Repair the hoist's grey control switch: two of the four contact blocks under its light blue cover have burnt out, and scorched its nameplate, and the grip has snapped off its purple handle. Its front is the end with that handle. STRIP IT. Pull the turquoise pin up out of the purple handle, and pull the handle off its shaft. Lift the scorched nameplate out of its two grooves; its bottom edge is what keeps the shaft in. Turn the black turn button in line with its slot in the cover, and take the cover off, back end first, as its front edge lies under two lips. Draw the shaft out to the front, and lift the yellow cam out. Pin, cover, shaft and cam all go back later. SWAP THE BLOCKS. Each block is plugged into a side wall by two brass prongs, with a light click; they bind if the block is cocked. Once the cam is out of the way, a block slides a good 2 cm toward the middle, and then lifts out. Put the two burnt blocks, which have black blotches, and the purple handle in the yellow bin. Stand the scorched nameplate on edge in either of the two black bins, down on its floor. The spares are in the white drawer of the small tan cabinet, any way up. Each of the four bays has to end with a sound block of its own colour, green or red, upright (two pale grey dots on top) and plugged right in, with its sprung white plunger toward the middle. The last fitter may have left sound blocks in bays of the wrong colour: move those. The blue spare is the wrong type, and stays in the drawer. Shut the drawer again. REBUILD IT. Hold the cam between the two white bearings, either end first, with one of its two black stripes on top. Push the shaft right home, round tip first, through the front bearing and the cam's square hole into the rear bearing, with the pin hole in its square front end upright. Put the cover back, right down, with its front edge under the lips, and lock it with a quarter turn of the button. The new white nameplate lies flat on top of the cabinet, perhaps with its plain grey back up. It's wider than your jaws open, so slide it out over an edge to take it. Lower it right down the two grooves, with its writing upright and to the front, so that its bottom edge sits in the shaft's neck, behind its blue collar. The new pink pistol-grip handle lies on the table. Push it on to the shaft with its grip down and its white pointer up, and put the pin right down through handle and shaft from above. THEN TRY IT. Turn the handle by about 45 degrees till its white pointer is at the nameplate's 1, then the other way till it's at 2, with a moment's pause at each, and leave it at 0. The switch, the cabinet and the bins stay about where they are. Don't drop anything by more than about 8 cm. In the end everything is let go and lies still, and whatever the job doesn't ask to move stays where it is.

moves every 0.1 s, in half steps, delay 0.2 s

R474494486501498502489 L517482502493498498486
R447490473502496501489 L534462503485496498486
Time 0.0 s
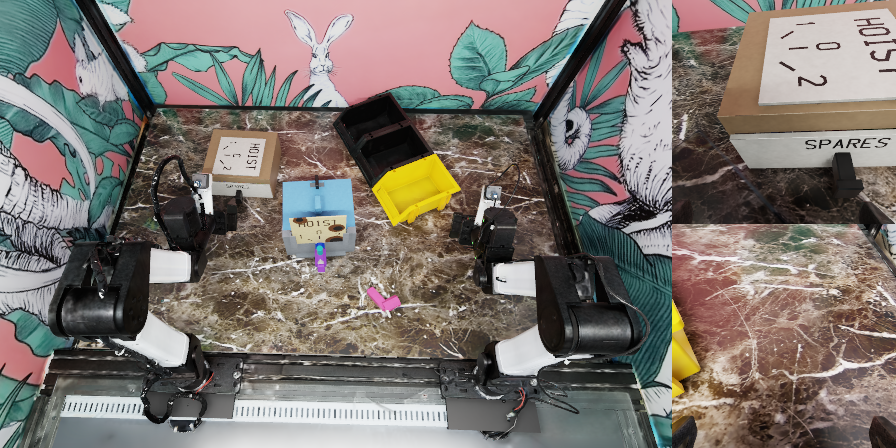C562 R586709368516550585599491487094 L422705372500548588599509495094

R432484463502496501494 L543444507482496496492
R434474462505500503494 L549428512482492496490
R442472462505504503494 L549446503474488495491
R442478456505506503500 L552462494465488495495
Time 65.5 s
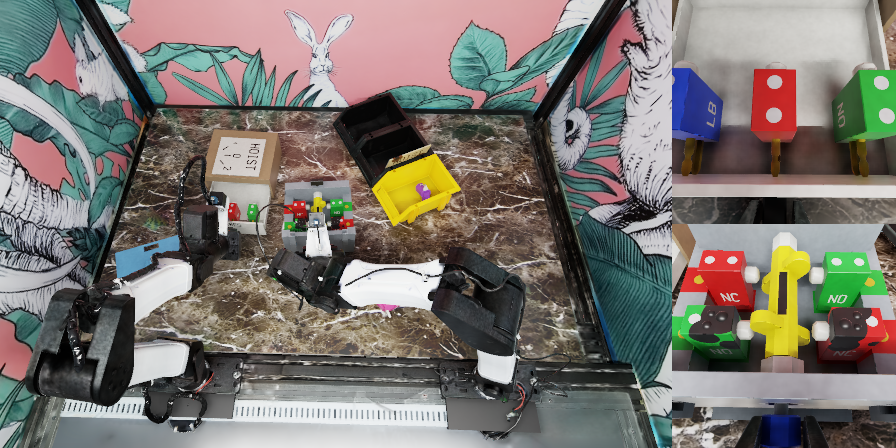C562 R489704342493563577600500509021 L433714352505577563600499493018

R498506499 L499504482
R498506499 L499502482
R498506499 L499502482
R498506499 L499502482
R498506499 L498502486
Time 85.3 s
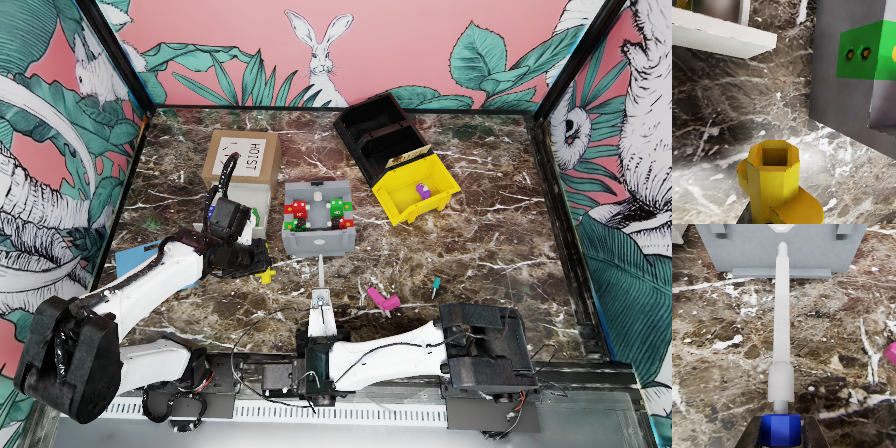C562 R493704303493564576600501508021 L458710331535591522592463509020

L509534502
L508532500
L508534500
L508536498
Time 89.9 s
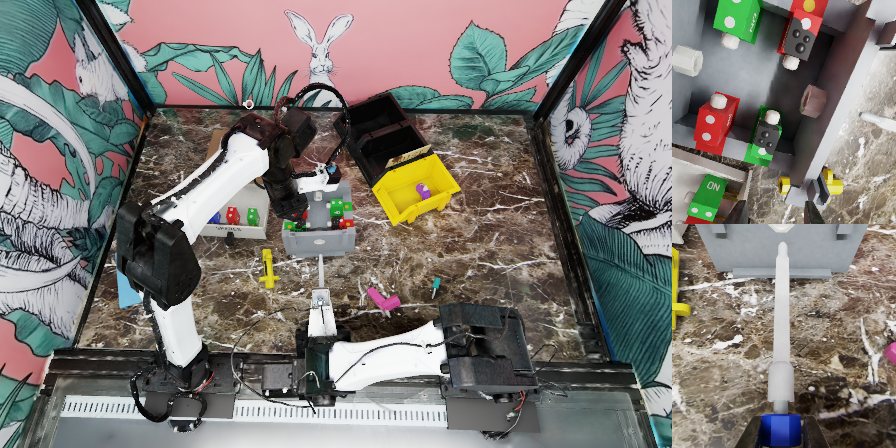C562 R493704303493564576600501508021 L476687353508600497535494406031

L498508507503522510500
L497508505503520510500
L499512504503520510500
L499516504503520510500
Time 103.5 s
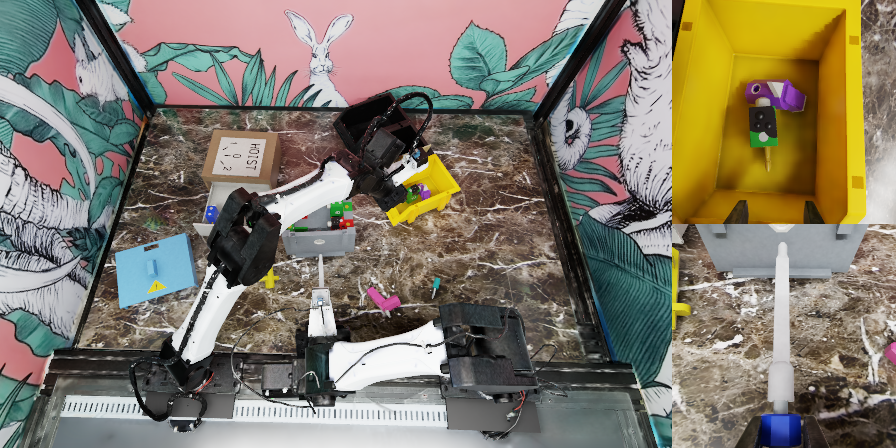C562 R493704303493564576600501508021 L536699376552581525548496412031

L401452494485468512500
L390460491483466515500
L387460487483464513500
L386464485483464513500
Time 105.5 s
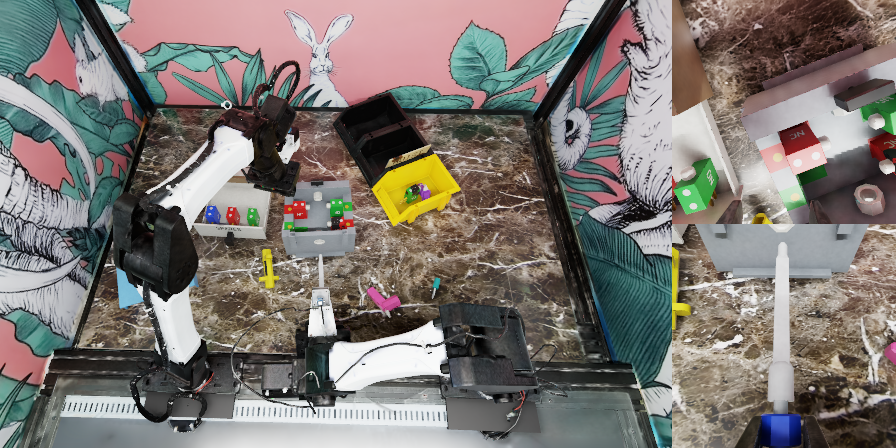C562 R493704303493564576600501508021 L466690367513599511595490472038

L436506472487482514500
L449508472489484511500
L451510474489484511500
L451508478491484511500
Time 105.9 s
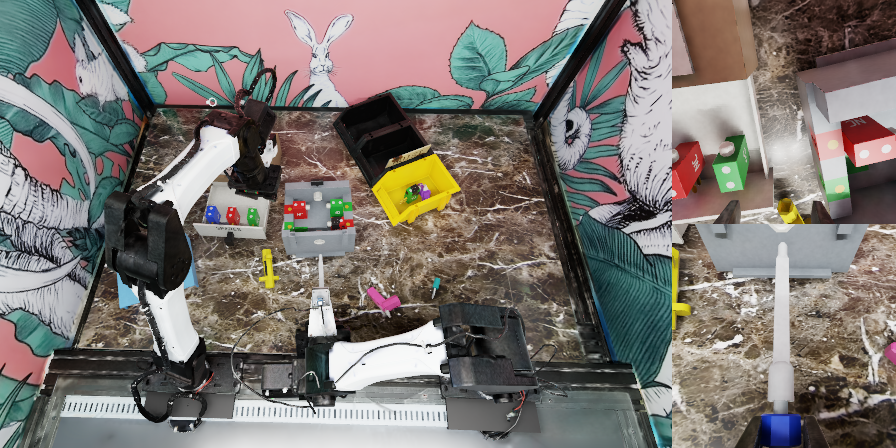C562 R493704303493564576600501508021 L457693365508600504598493483039

L457506481491486511500
L464506481492488510500
L466506480492490510500
L466508480491490511500
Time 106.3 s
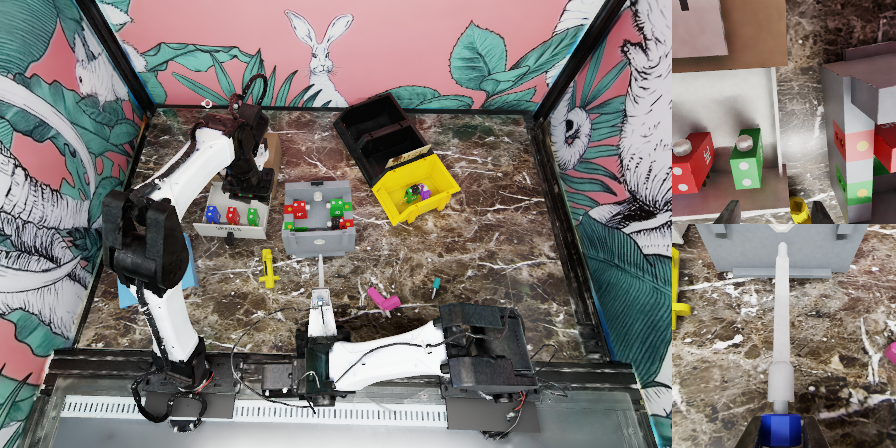C562 R493704303493564576600501508021 L452696364506600502599494489039

L465508485492490510500
L467508484492490510500
L472506483492492508500
L477504484492494508500
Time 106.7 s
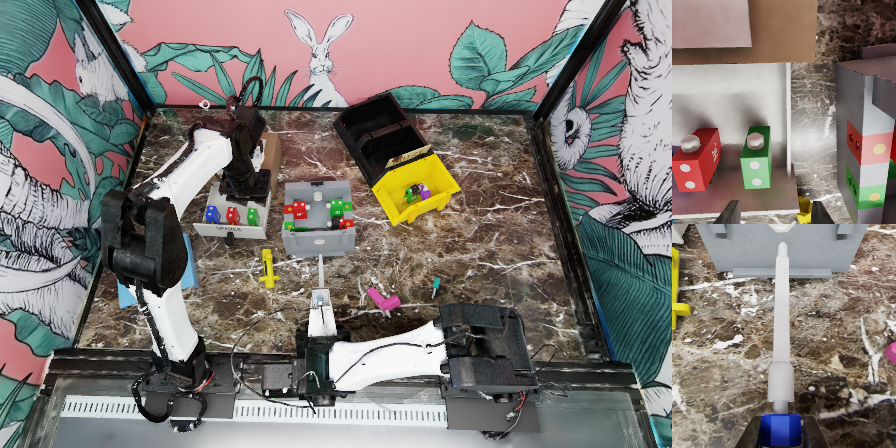C562 R493704303493564576600501508021 L450697364505600501600495493039

L479502485494496508500
L479502485494496508500
L479502485494498508500
L479502485494496508500
L484500486493498506500
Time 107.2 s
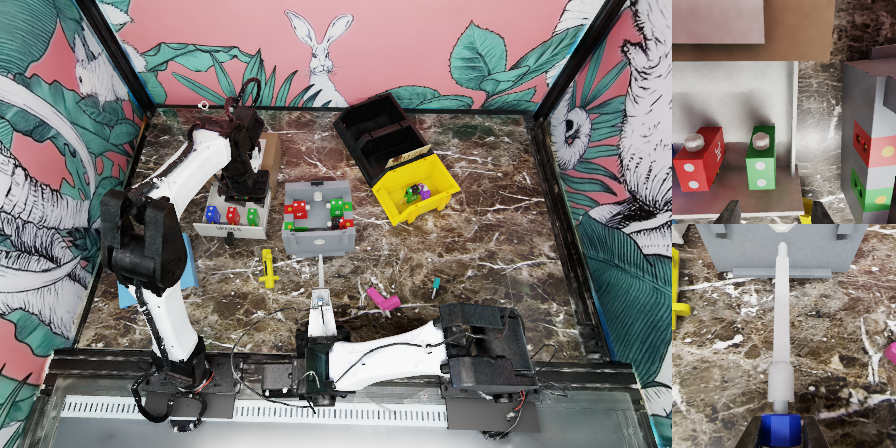C562 R493704303493564576600501508021 L449697363504600500600496494039

L488500487495498505500
L493498489
L496498495
L499496498
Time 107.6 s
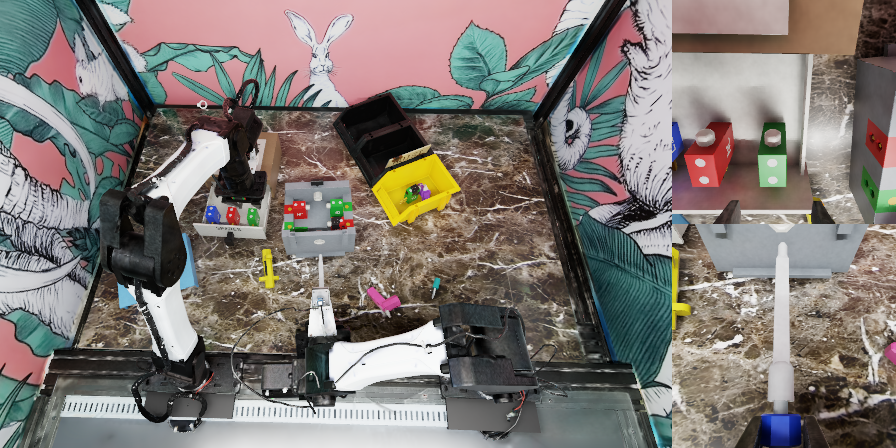C562 R493704303493564576600501508021 L447698362502600499600498495039

hold
L502496501
L502496501
L502496501
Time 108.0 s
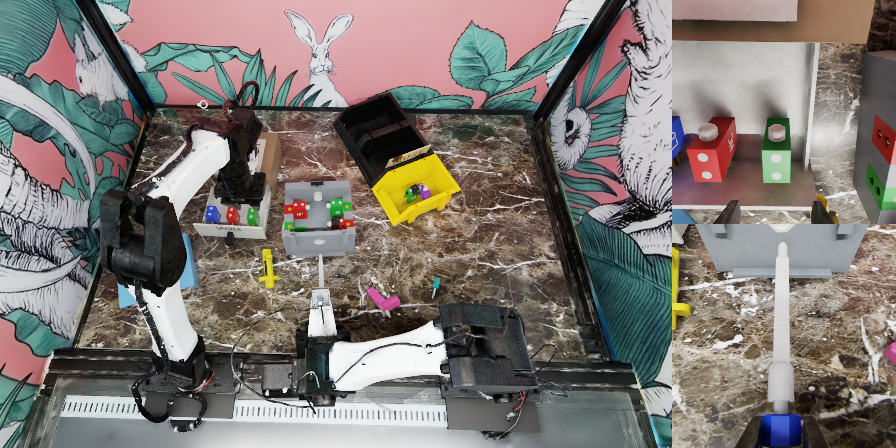C562 R493704303493564576600501508021 L447698362501600497600499496039

L502496501
L502498501
hold
hold
L502496501
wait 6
L500522508502500499500
L499538513504498499500
L501540512
L501542510
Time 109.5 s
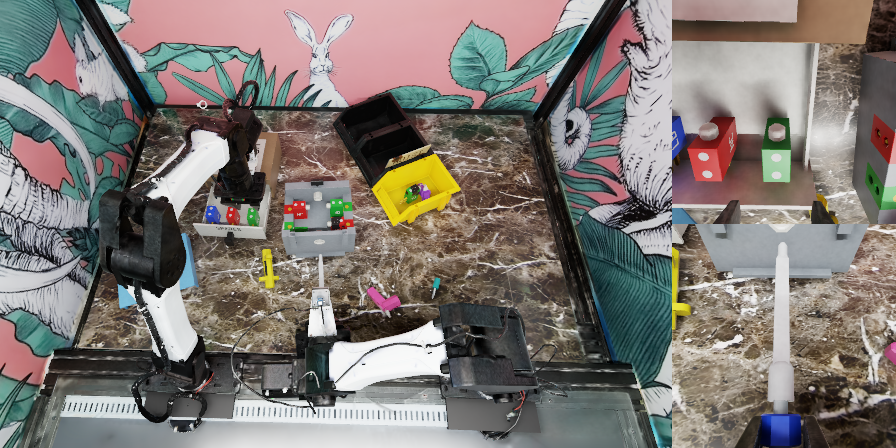C562 R493704303493564576600501508021 L447698362501600498600499496039

L501542512
L500546506
L499544504
L500540506
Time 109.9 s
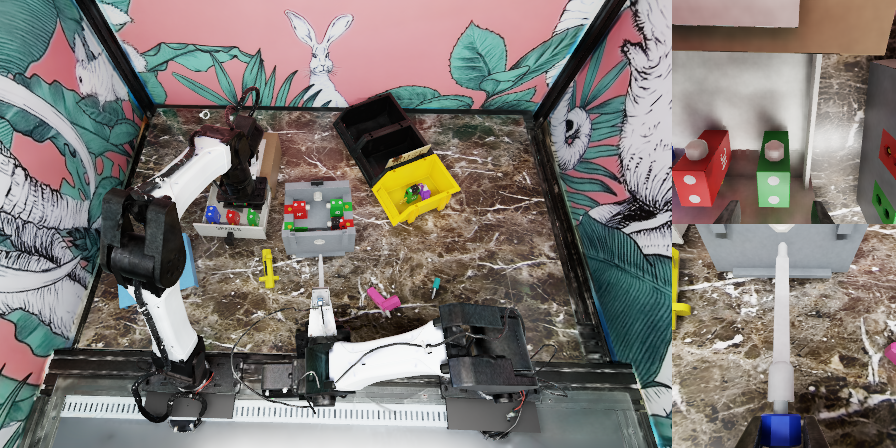C562 R493704303493564576600501508021 L447703362501600500600499496039

L499538504
L499540504
L498536501
L496536499492500502500
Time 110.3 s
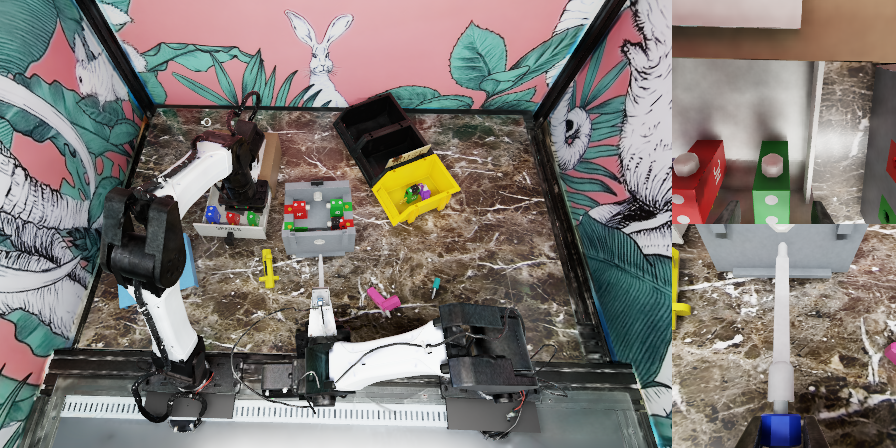C562 R493704303493564576600501508021 L447706362502600501600498496040

L496536495490500503500
L496536495490500503500
L496534495492500502500
L496532495492500502500
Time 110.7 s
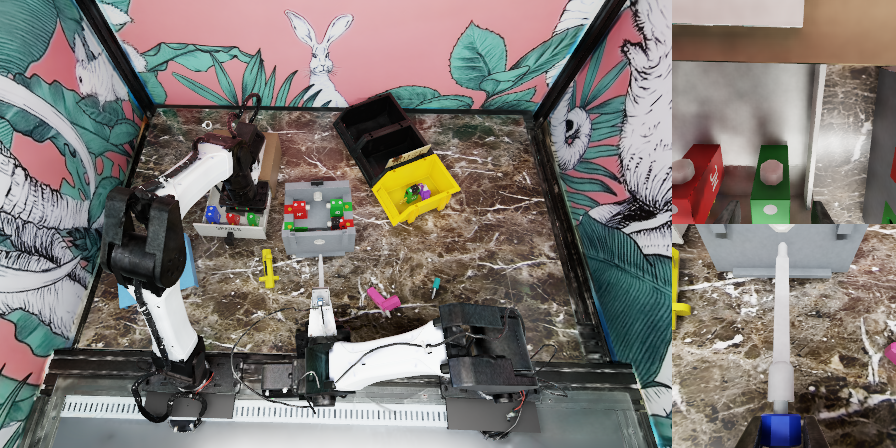C562 R493704303493564576600501508021 L447707362502600501600498496040

L495530495492500502500
L495528497492500502500
L497528497492500502500
L497524497494500502460
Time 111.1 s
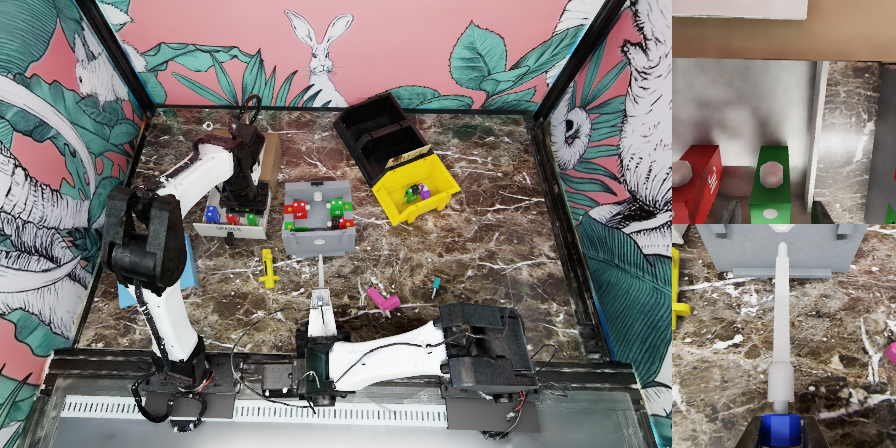C562 R493704303493564576600501508021 L447708362502600500600498496040

L496516499496500501460
L498506501498500501482
L498506501498500501482
L498504501498500501482
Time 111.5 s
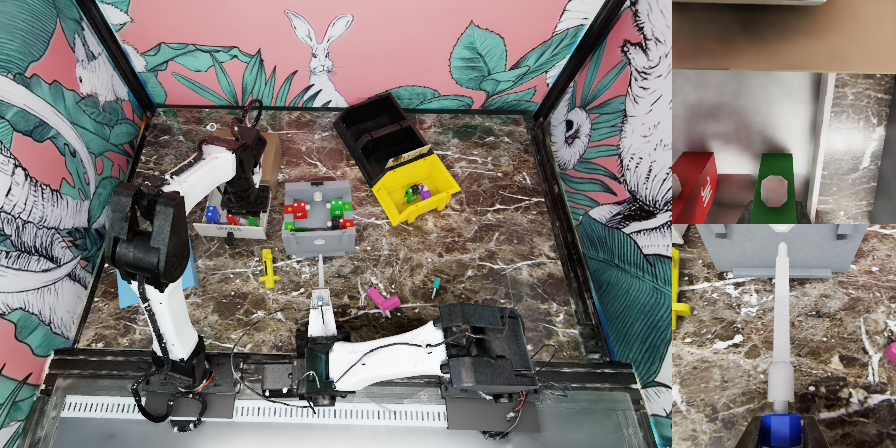C562 R493704303493564576600501508021 L447710362501600498600499496019

L498506501
L498506501
L498504501
L498504501
L498506501
L498506501
L498506501
L498504501
L498466499
L498428499
L498396501500502500490
L498378499502504499490
L501396489500520500490
L505416482498536501490
L515432477500548500490
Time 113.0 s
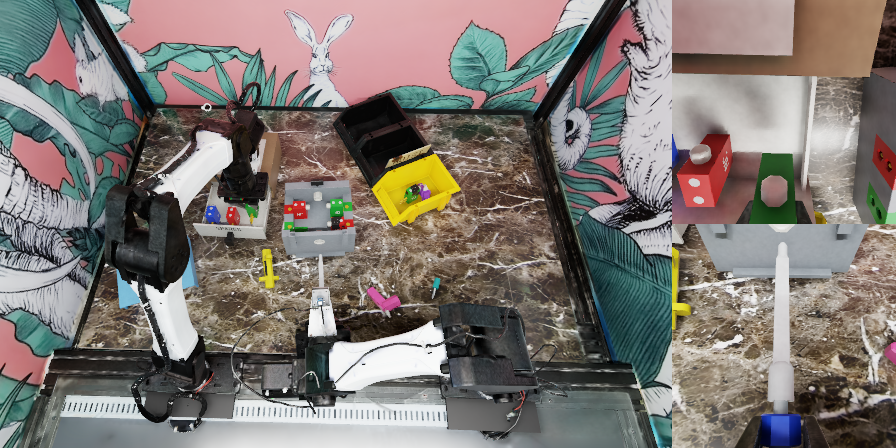C562 R493704303493564576600501508021 L447699364501600499600499496020

L523442479501556498490
L534448480503558497490
L541448485505560496490
L544450488507560496490
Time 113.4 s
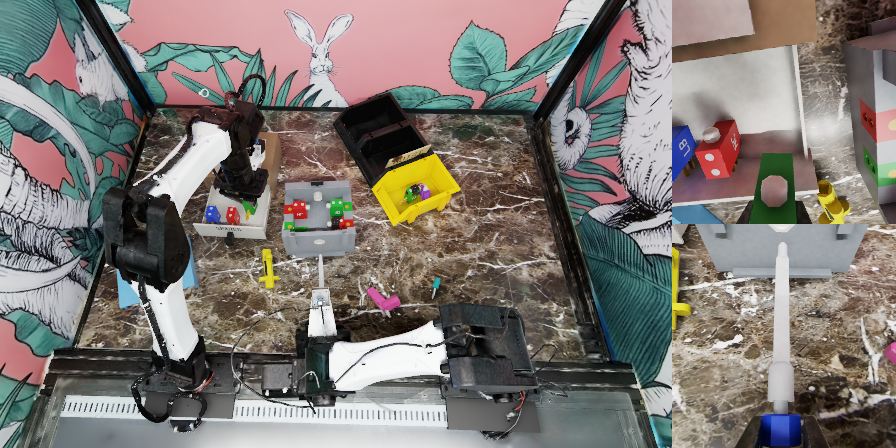C562 R493704303493564576600501508021 L448694363500600496597499477020

L545454490509560495490
L544460488507560494490
L544462488507560494490
L545460490507560494490
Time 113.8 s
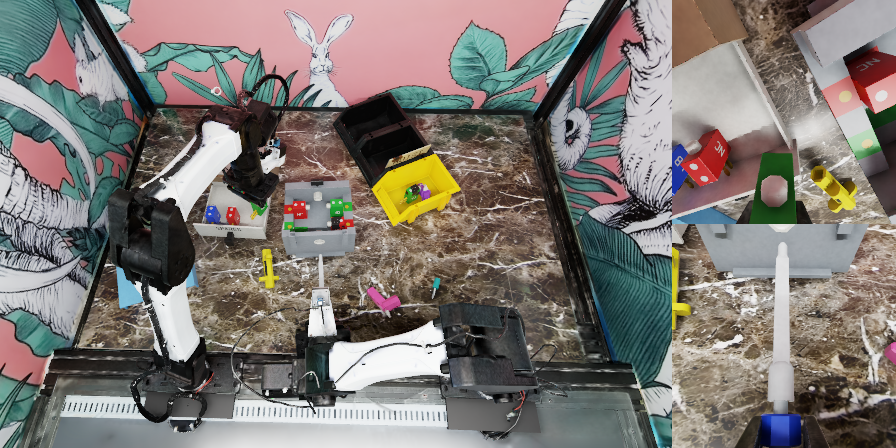C562 R493704303493564576600501508021 L454692362499600496587499451020

L545464492507560494490
L547466491507560494490
L547472489505560495490
L549476489505560495490
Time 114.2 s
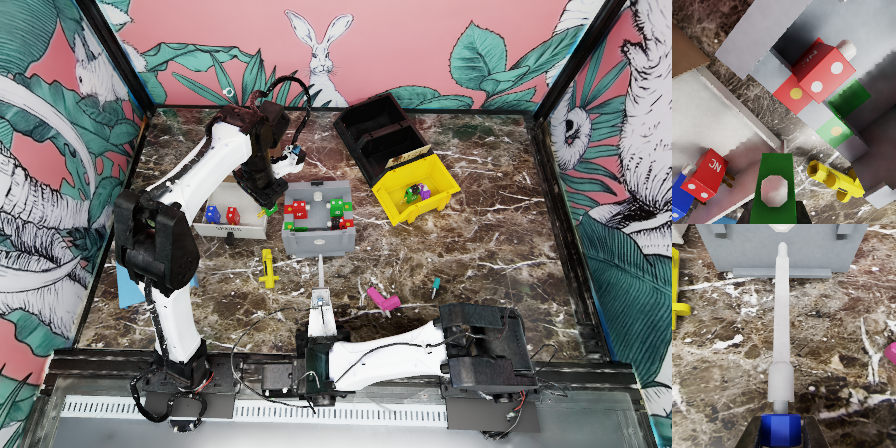C562 R493704303493564576600501508021 L461690361499600497568499427020

L549478489505560495490
L549482491503560495490
L549484491503560495490
L550488493503560495490
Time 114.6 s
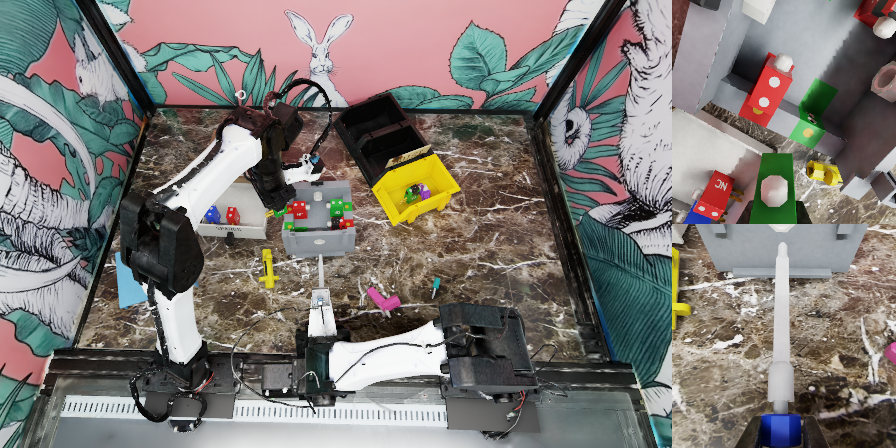C562 R493704303493564576600501508021 L467688359499600499546500411020

L549492491501560496490
L563498489500552494490
L579502485500544494490
L574518484500530494490
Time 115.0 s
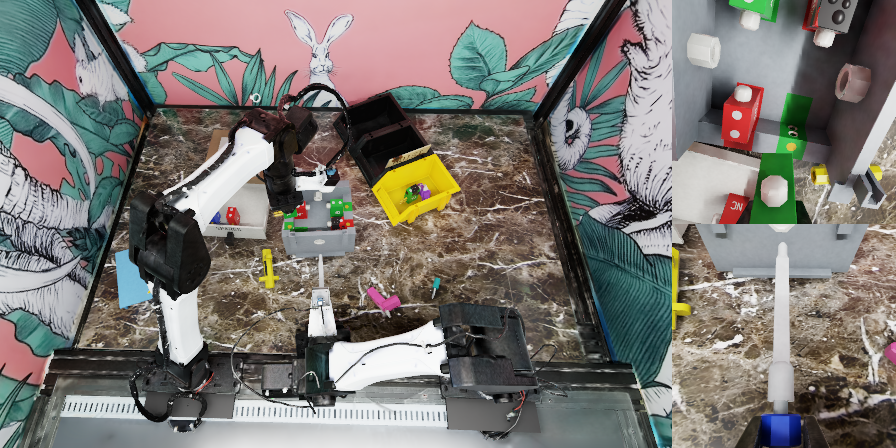C562 R493704303493564576600501508021 L473689359498600499523500403020

L565530488500518494490
L541520497502508493490
L523512500500504494490
L513502501
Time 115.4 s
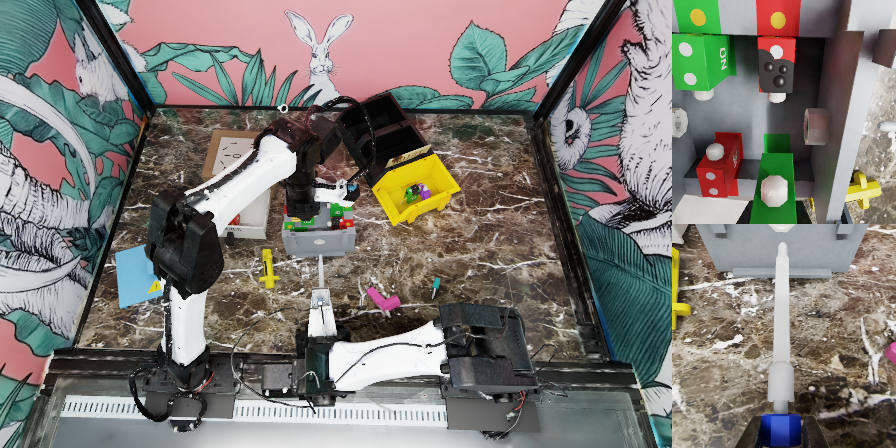C562 R493704303493564576600501508021 L483693356499600499508499400020

L512498499
L511498495
L509498495
L509498495
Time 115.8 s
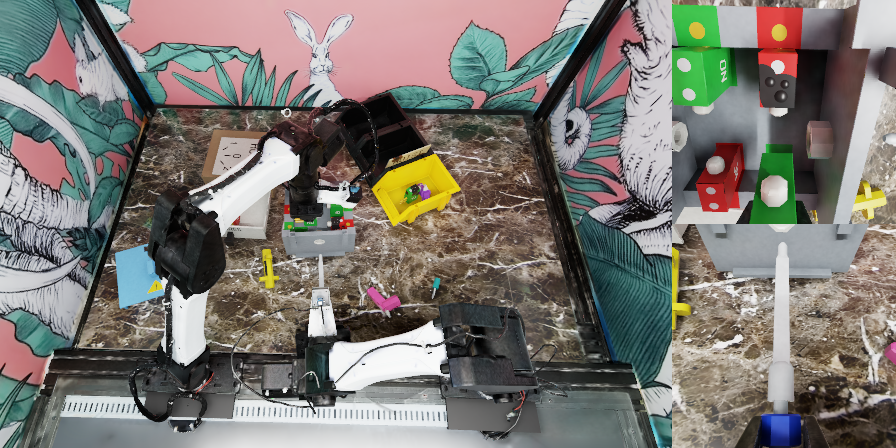C562 R493704303493564576600501508021 L484694356499600499508499400020

L505514496
L504528499
L502528499
L502526501502502499509
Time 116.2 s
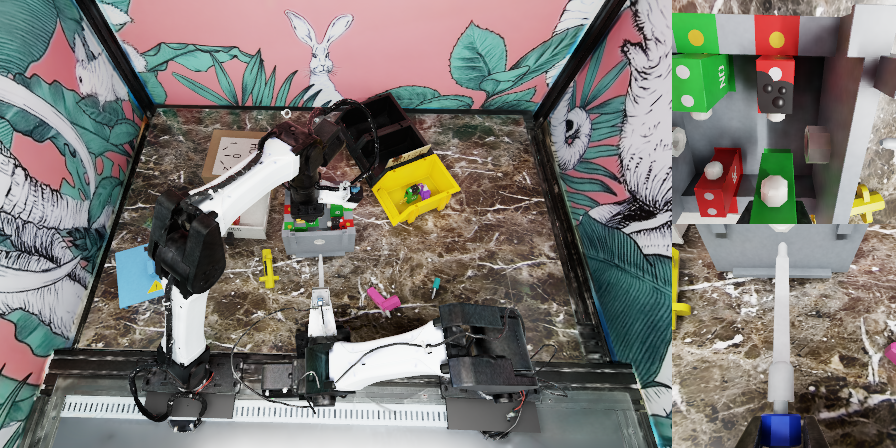C562 R493704303493564576600501508021 L484695356501600498508498400020

L505522505
L503524503
L503520503
L501514504
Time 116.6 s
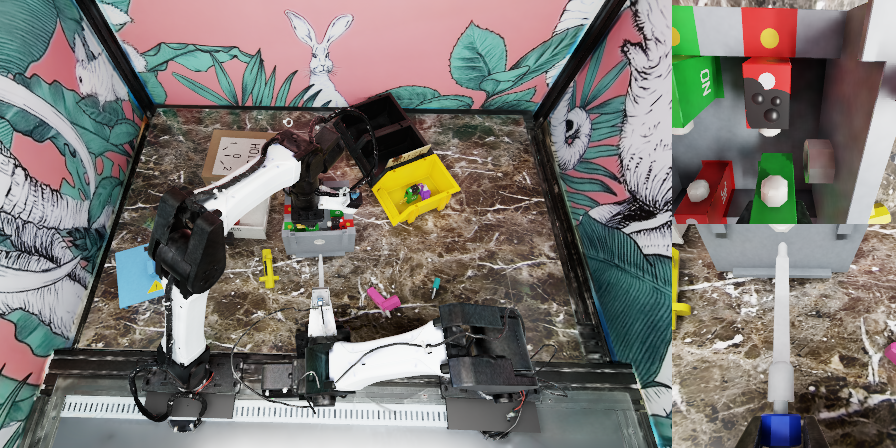C562 R493704303493564576600501508021 L484700356501600498508498400020

L501514504
L499516504
L499520502
L498516501
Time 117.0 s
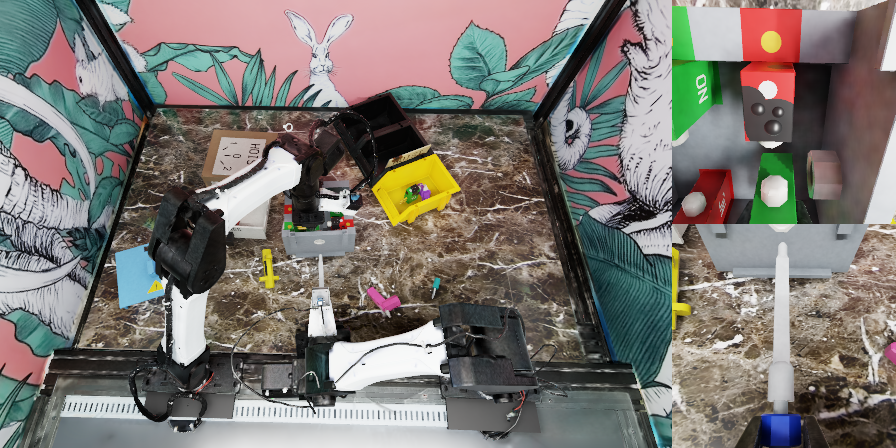C562 R493704303493564576600501508021 L485702356501600499508499400020

L500512500
L501504502
hold
hold
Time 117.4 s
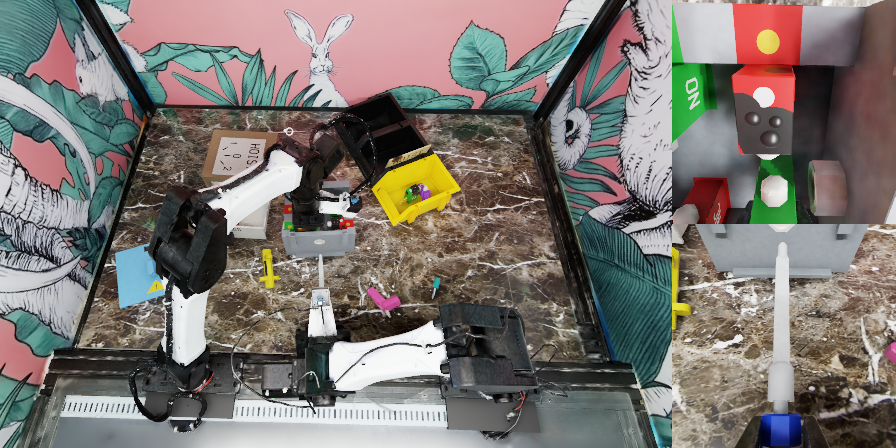C562 R493704303493564576600501508021 L485704356501600499508499400020

hold
L497506503
L495508504502500499500
L495506504
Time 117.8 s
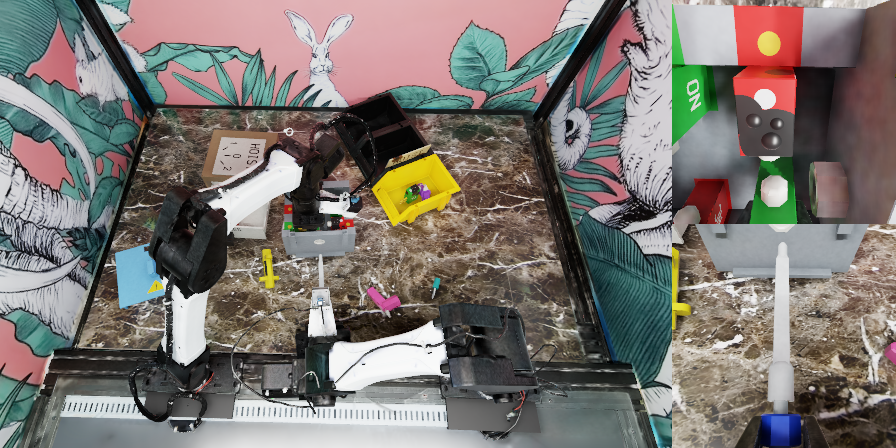C562 R493704303493564576600501508021 L485704356501600499507499400020

L495504504
L495496505
L495496505
L491500505
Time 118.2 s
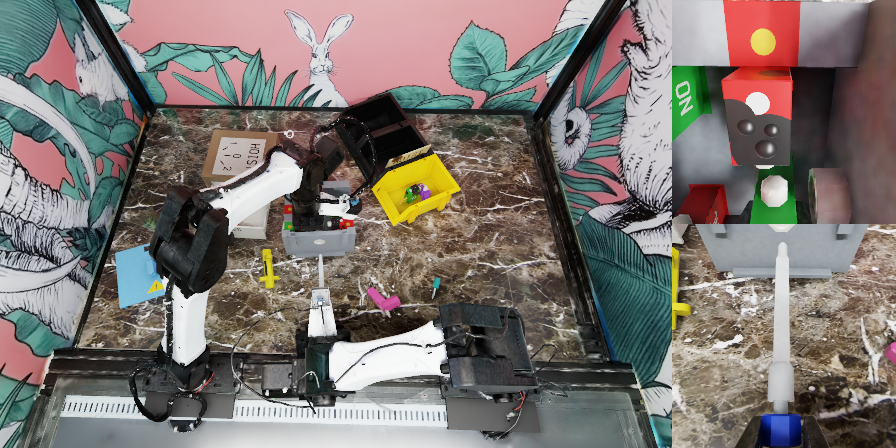C562 R493704303493564576600501508021 L484705356501600498507498400020

L485502504
L476504502501498502500
L465504501
L454506498499498511500
L445506494498496515500
L440506494496496518500
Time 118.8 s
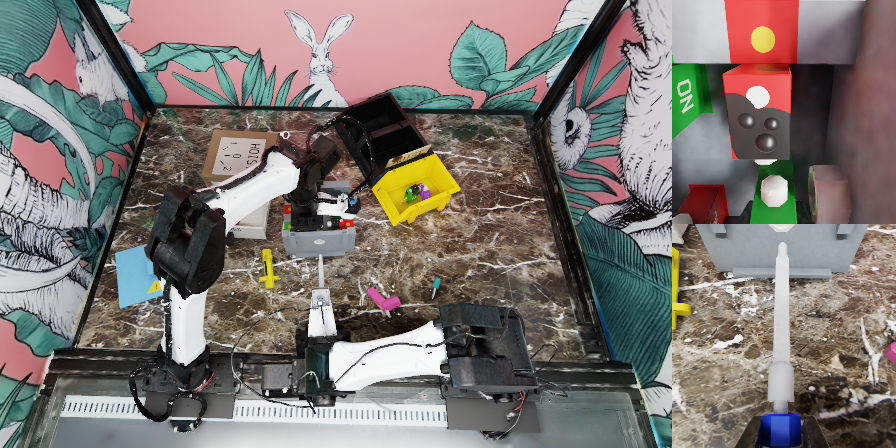C562 R493704303493564576600501508021 L484705356504600499506499400020

L433506489495496520500
L430506486496496522500
L427506483494498522500
L427506485494496524500
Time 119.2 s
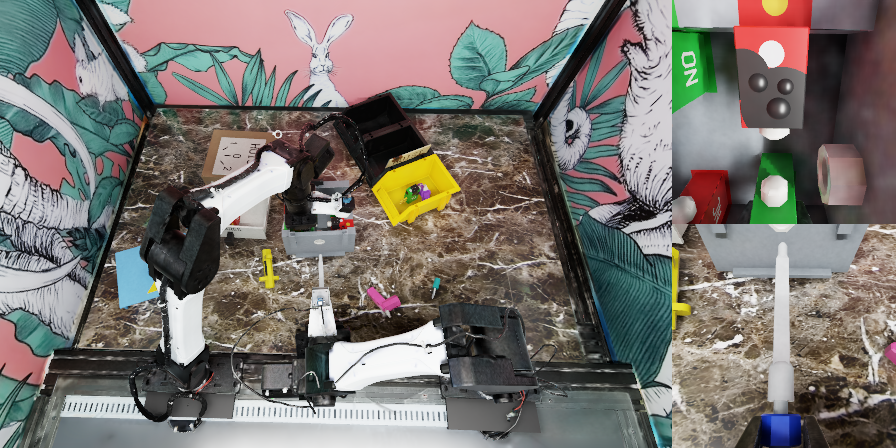C562 R493704303493564576600501508021 L481705356504600499507499400020

L429508484492496525500
L449504487495496518500
L468502490497498511500
L477502492498498509500
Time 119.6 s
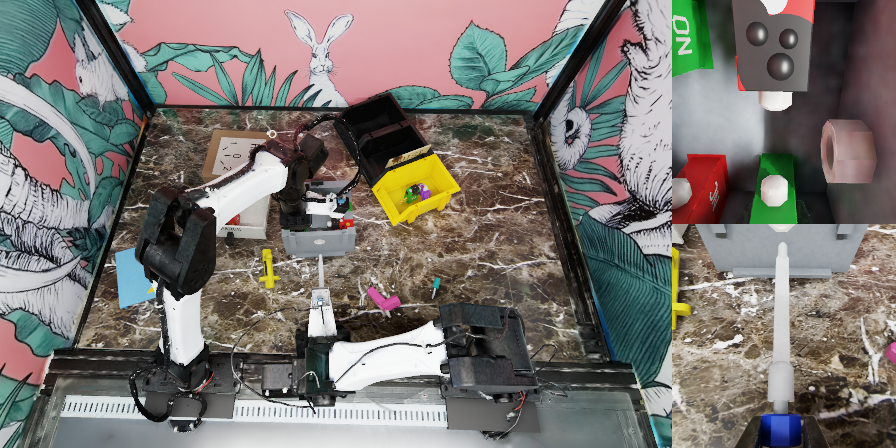C562 R493704303493564576600501508021 L478705356501600499507499400020

L481502493500500506500
L488500495499500502500
L493500498500500500500
L498500499501500498500
L498500499
L495500497
L495500497
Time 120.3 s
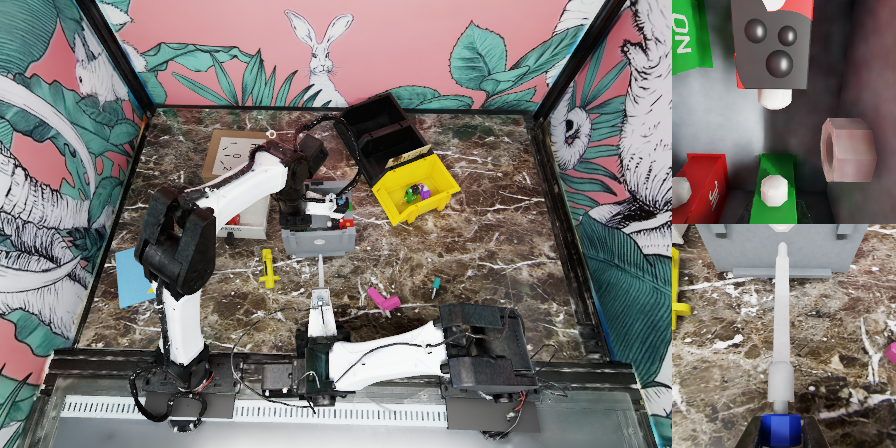C562 R493704303493564576600501508021 L478705356502600499507499400020

L495500497
L495500497
L495500497
L495500497
L495500497
L495500497
L493498496499500502500
L488496495497498505500
L481498493498498507500
L478498494496498509500
L473498493497498511500
L466500491497498513500
L462500490496498516500
L457500487495498518500
L451502486493496521500
L446502484494496522500
L441502483492496525500
L443502482492496523500
L448502483493496521500
L454502484495496518500
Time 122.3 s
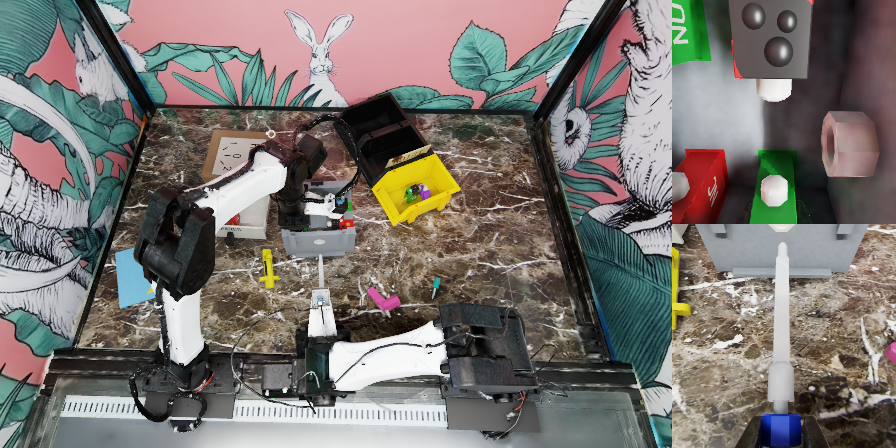C562 R493704303493564576600501508021 L477705356500600499507499400020

L459502486494496516500
L466502489495498514500
L471500491497498511500
L477500492496498509500
L482500495497498505500
L488500495499498502500
L493500498500498500500
L498498501499498498500
L502498499501500496500
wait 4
L500498500499500498500
L500500500500500500500
L500500500500500500514
L500500500500500500509
hold
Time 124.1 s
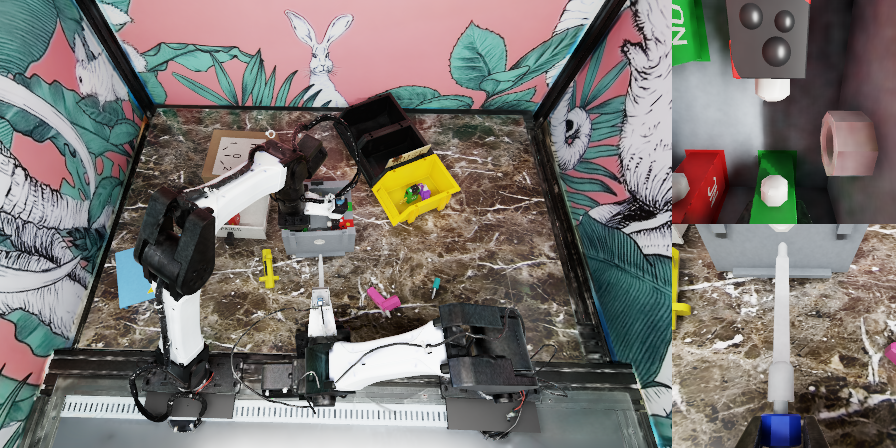C562 R493704303493564576600501508021 L477705356501600499506499400022

L497496497
L497496497
L498496499
L498496499
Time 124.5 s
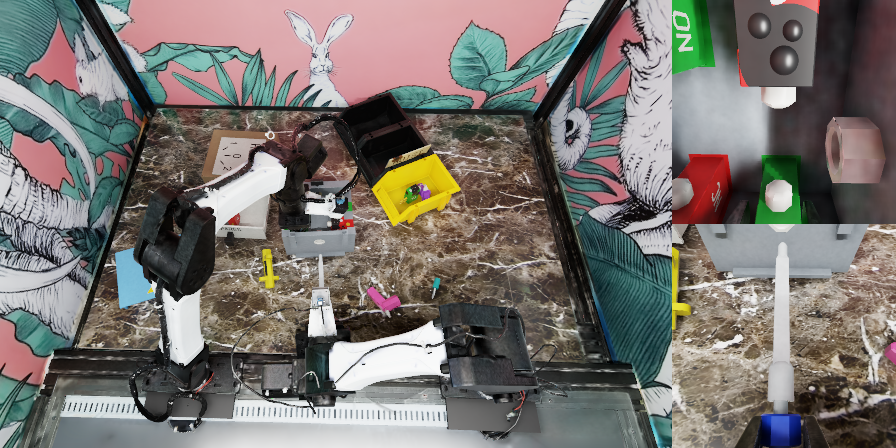C562 R493704303493564576600501508021 L477706357502600500506500400029

L498496501
L501496502
L500458500
L500420500
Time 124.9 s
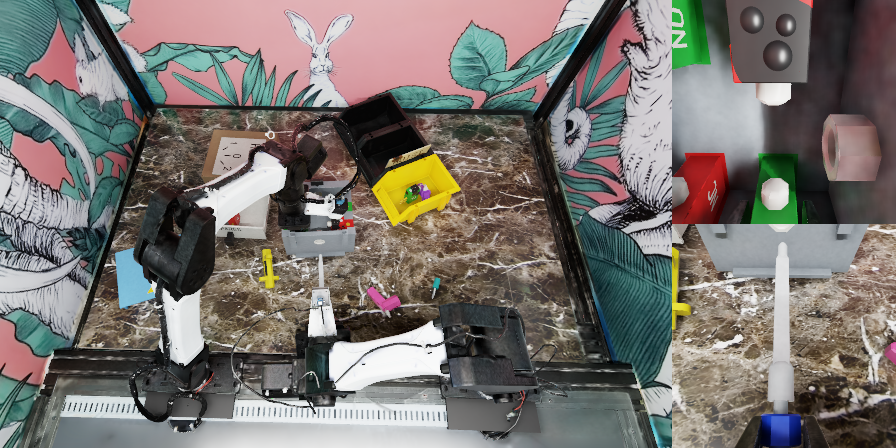C562 R493704303493564576600501508021 L477706356501600499506499400029

L519396501501500498500
L537392500502500493500
L559428494500498492500
L573468486494498493500
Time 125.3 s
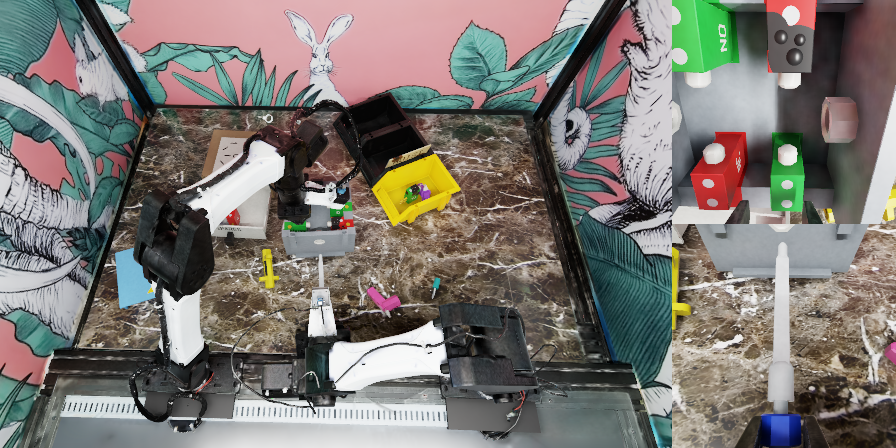C562 R493704303493564576600501508021 L478695359502600501506501400029

L577506485490498494500
L568520490489498497500
L553522496493496496500
L544518502498496494500
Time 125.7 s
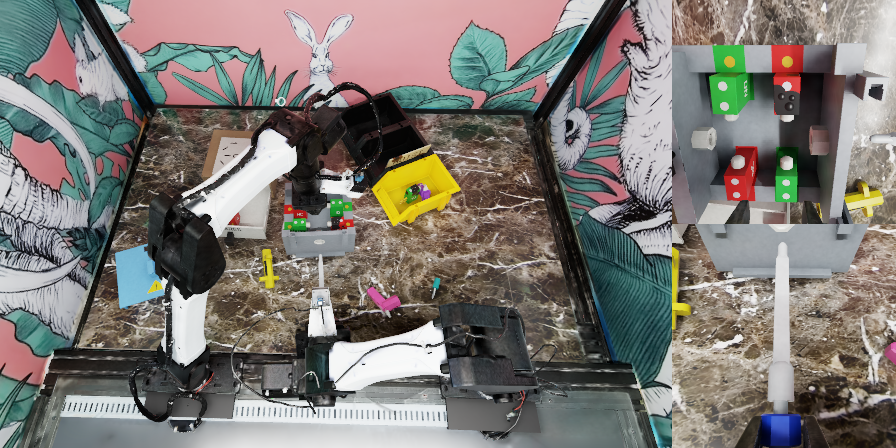C562 R493704303493564576600501508021 L489687358506600501505501400029

L538518502500496492500
L537520506500496492500
L537522506500498494500
L535524507
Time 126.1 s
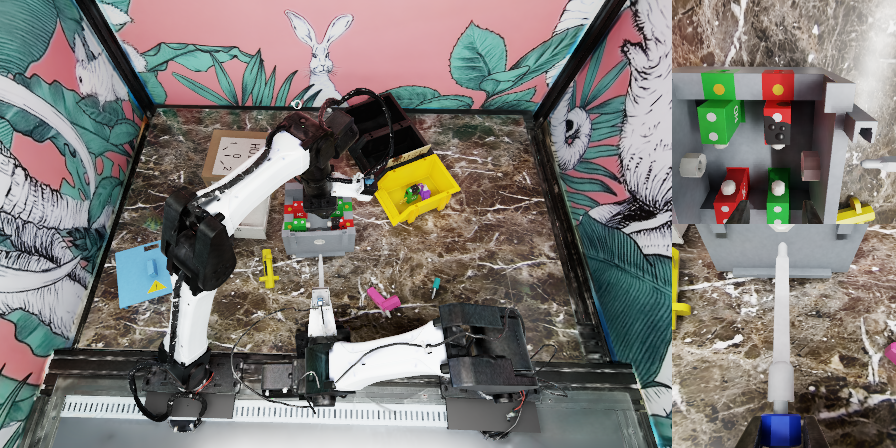C562 R493704303493564576600501508021 L493689357508600499506499400029

L537522506500500494500
L536518509502498493500
L534512509504498491500
L529510509504498493500
